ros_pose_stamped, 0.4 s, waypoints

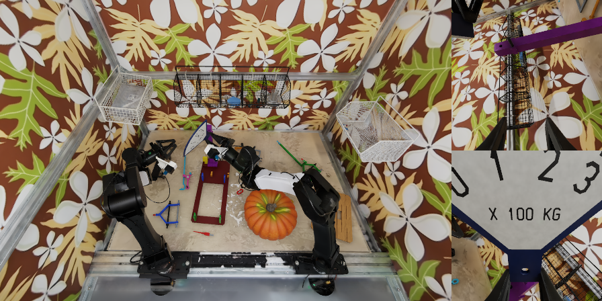R 407 131 311, 62 75 24, 37 -55 75, 30. L 437 303 236, 61 -79 5, 21 9 -97, 41. Camera -118 66 881, 63 0 -78, 0 -100 0
right_pose: {position: {x: 0.4073, y: 0.1306, z: 0.3106}, orientation: {x: 0.391, y: 0.476, z: 0.788, w: 0.002}}
right_gripper: {position: 0.0297}
left_pose: {position: {x: 0.4371, y: 0.3032, z: 0.2365}, orientation: {x: -0.149, y: 0.672, z: -0.657, w: 0.309}}
left_gripper: {position: 0.0410}

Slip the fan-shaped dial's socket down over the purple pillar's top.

right_pose: {position: {x: 0.4338, y: 0.1309, z: 0.3353}, orientation: {x: 0.506, y: 0.308, z: 0.805, w: 0.013}}
right_gripper: {position: 0.0003}
left_pose: {position: {x: 0.4395, y: 0.3081, z: 0.2298}, orientation: {x: -0.151, y: 0.672, z: -0.652, w: 0.317}}
left_gripper: {position: 0.0419}
